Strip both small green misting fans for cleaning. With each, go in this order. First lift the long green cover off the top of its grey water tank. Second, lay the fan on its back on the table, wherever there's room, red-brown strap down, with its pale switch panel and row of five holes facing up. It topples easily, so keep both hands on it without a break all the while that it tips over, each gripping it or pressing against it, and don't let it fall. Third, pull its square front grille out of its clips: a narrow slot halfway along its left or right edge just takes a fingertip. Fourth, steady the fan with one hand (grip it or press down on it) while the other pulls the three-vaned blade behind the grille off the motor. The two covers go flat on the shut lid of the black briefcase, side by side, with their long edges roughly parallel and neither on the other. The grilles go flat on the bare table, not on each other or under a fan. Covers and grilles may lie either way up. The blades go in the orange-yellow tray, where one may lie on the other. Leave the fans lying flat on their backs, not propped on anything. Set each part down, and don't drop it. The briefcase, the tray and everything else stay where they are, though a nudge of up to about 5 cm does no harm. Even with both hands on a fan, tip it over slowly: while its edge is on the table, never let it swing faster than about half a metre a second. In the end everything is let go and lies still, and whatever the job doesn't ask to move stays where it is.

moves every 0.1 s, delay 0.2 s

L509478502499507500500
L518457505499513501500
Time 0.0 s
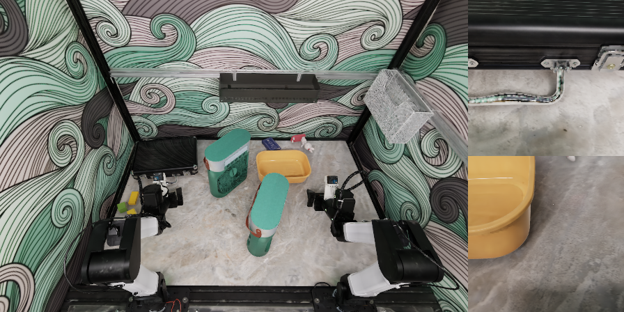C549 R590706379496544590600502504093 L432708377495554584599493510094

L526434509500519501500
L531426509500523501500
L535437502495525501500
L537448496492526501500
L539451493491526501500
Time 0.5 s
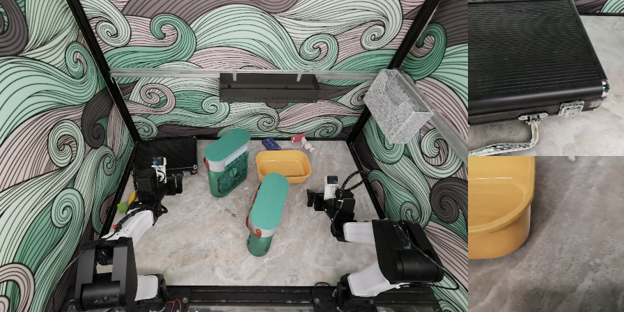C549 R590706379496544590600502504093 L437682383509550586600496492094

L541448492492526501500
L545447496492527501500
L547451500492527501500
L552465507491526502500
L556474510491526503500
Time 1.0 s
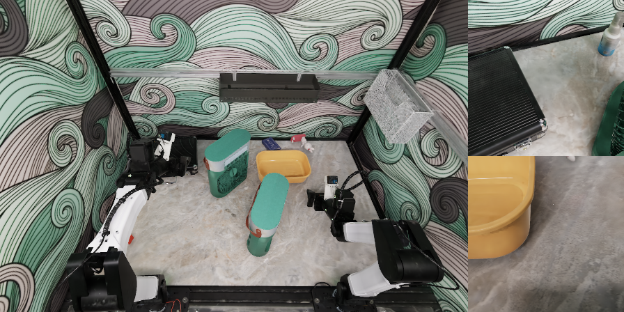C549 R590706379496544590600502504093 L451655387532552579593498464094

L555486510492523503500
L550493509494520503500
L542498507495516503500
L531499505496512502500
L526500504498510501500
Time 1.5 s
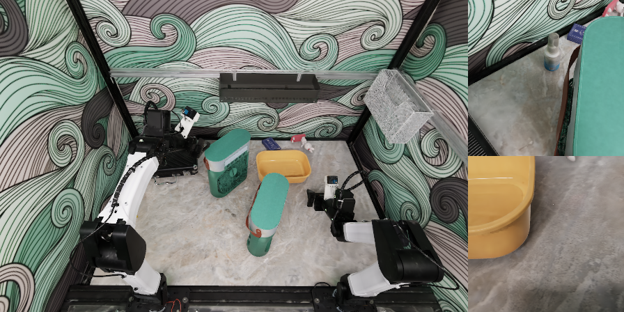C549 R590706379496544590600502504093 L471647394549558565581499441094

L524502502498508501500
L524503502499507500500
L523502503500506500500
L518502503500505500500
L514499504501504500500
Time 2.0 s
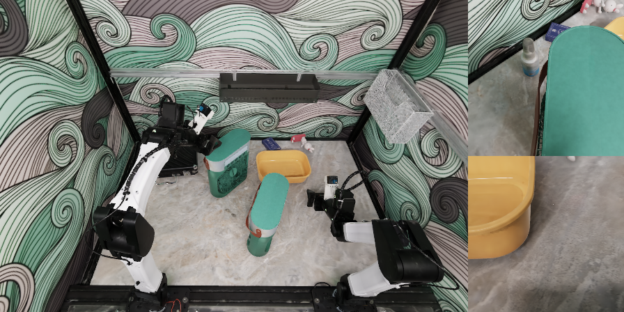C549 R590706379496544590600502504093 L479648396553561559575499434094

L512498505501504500500
L512498504501503500500
L512499504501503500500
L512500503501503500500
L509500503
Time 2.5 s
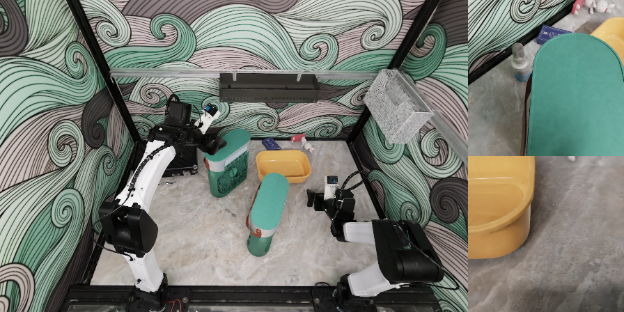C549 R590706379496544590600502504093 L484648397555561558573499432094

L506499504
L504498504
L503497504
L503497503
L503497503
L503498503
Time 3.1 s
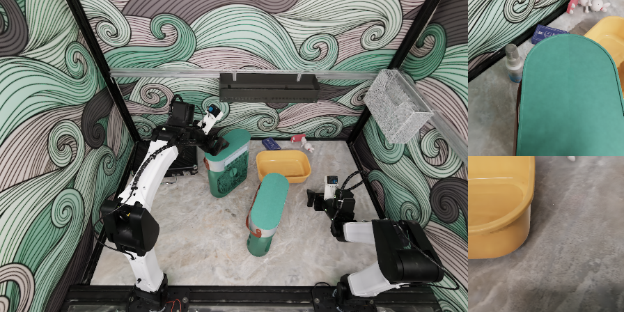C549 R590706379496544590600502504093 L485649398555561557572499431094

L502498502
L501498502
hold
hold
hold
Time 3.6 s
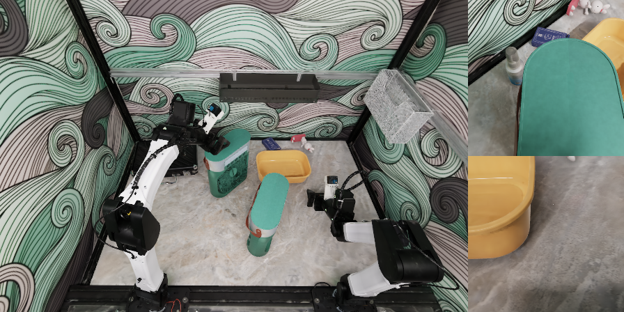C549 R590706379496544590600502504093 L486648398556560557572499430094

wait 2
L507507496
L511513493
L514518490499499500500
L511514488
L504502491501497500500
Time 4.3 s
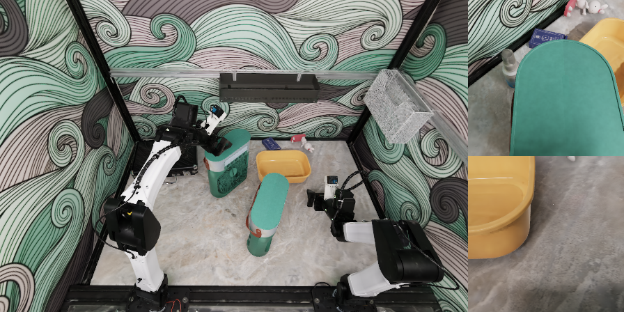C549 R590706379496544590600502504093 L489654398556562555570499429094

L498496493503497499500
L496497495502497499500
L495500495
L496500495
L496501494
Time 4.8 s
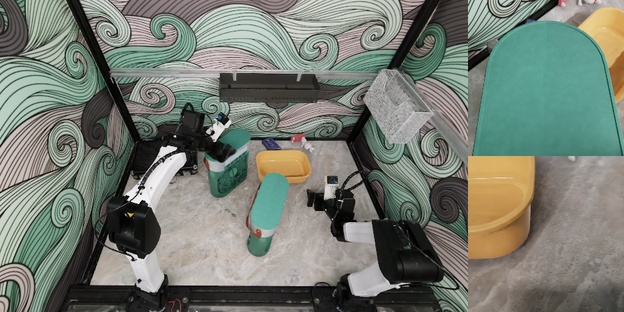C549 R590706379496544590600502504093 L491657397556562555571500429094

L495501494
L496499494
L496496495
L496493495
L496492494
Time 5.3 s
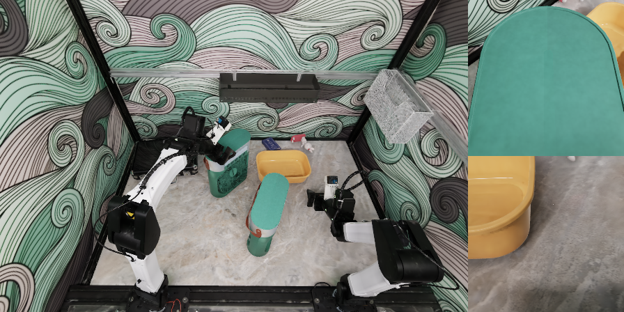C549 R590706379496544590600502504093 L491661397556562555571499429094

L496492494
L496493494
L496492494
L496493494
L497495497
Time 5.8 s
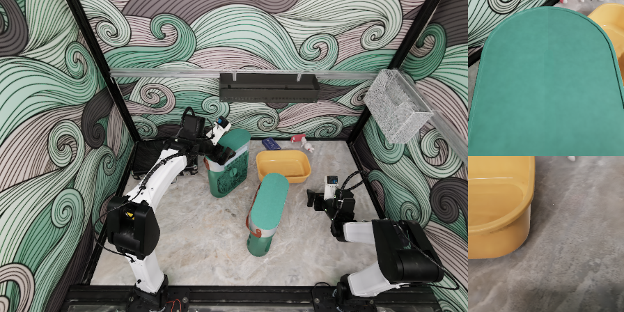C549 R590706379496544590600502504093 L491660396556561556571500430094

L498501499
L499504500
L500504500
L500503500
L500502500
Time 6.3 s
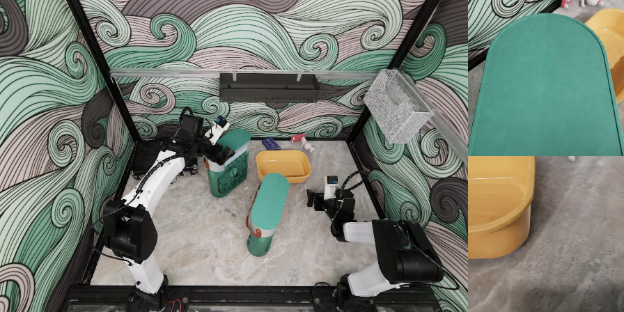C549 R590706379496544590600502504093 L490658395556560558572500431094

L500502500
L500502500
L500502500
L500502500
L500502500
L500502500499500501495
L501502500499500501495
L500502500499500501492
L500502501499500500492
L499502501499500500492
L500502500499500500495
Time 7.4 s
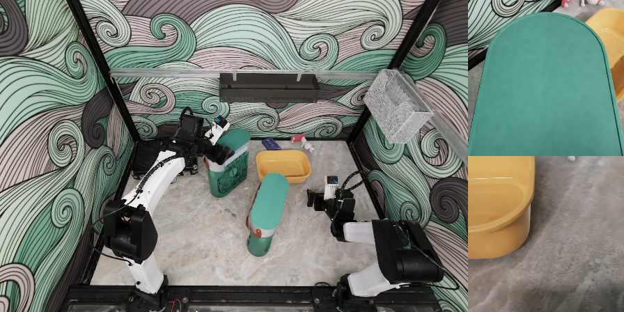C549 R590706379496544590600502504093 L490658395555560557572500431088

L501502500499500500495
L501484500499501500506
L500466501
L500467500
L501476499
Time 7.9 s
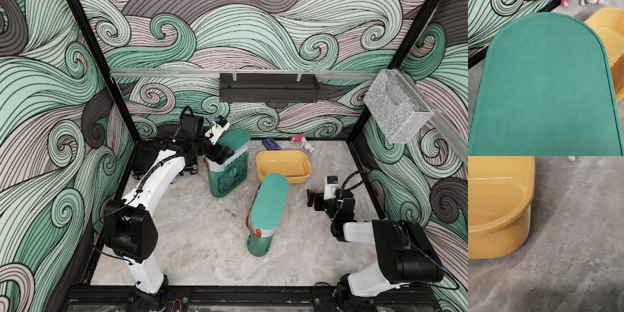C549 R590706379496544590600502504093 L491656395555562556572499431088

L500495496
L500501496
L501498498
L501497500
L501496500
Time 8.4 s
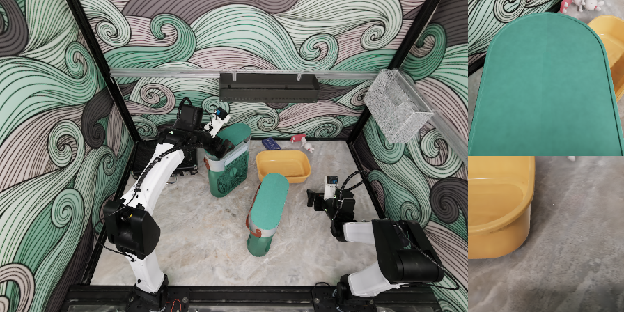C549 R590706379496544590600502504093 L490650395555562556572499431088

L501496500
L502496500
L502496500
L501496500
L501497500
L501497500
L501497501
L500497501
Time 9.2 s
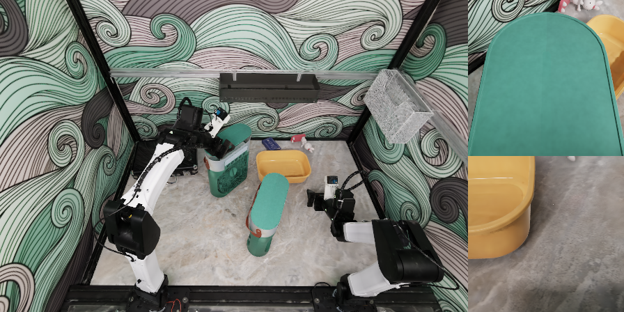C549 R590706379496544590600502504093 L491650395556562556572499430088

L500498500
hold
hold
hold
hold
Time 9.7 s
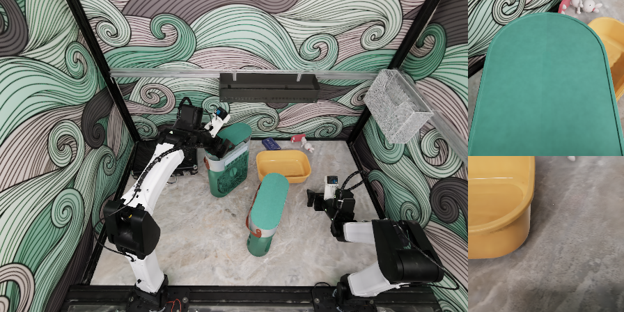C549 R590706379496544590600502504093 L491650395556561556571499430088

hold
L485497505500496500500
L471495510500492500500
L461493513500490500500
L455495514500488500500
L455496513500488499500
L456498511500488499500
L454502511500487499500
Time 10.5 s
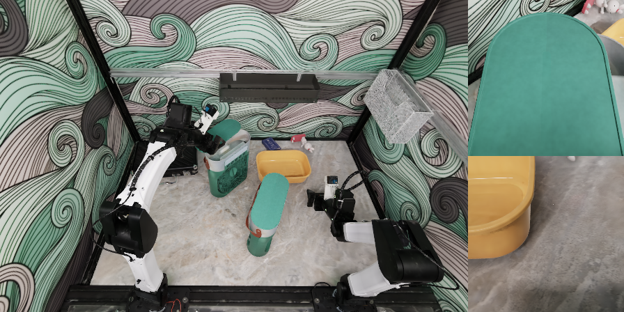C549 R590706379496544590600502504093 L478650400550561562578499438088

L454506510500487499500
L455507511500487499500
L456510512501486500500
L457512513501486500500
L457515513501486500500
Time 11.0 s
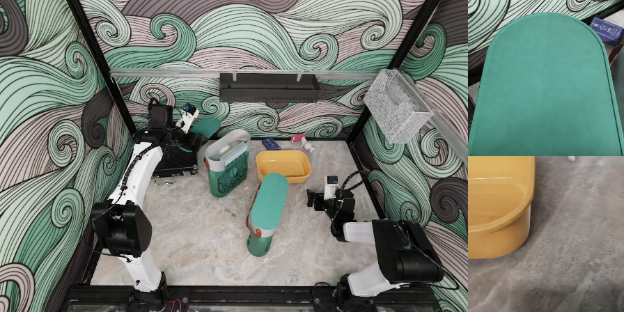C549 R590706379496544590600502504093 L461653404541561568587498450088

L457517514501485501500
L458520515501485501500
L460523516501485501500
L460526516501485501500
L458529517501485501500
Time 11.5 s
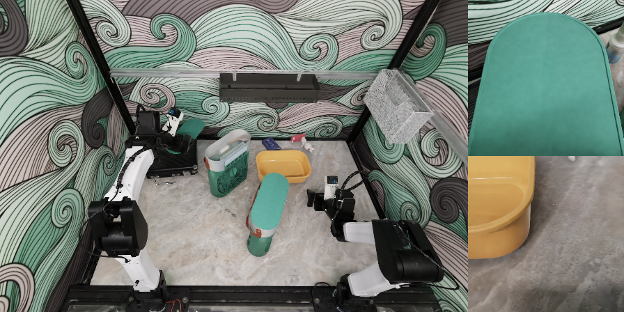C549 R590706379496544590600502504093 L447661408530561573593499463088

L457532517500485501500
L456535518499484500500
L456537518499484500500
L457538516499484500500
L457537516499484500500
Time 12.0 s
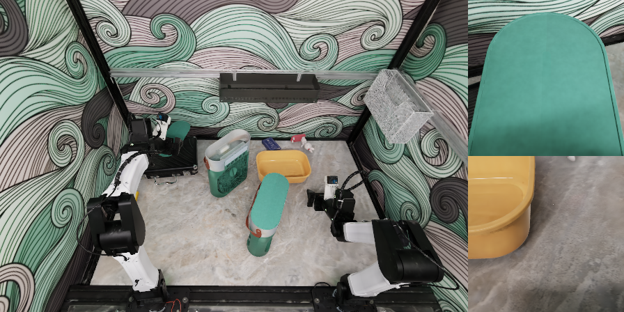C549 R590706379496544590600502504093 L433669412518560578598500478088

L456537515499484500500
L456536515499483500500
L457539514499483500500
L458541513499483500500
L460542511499484500500
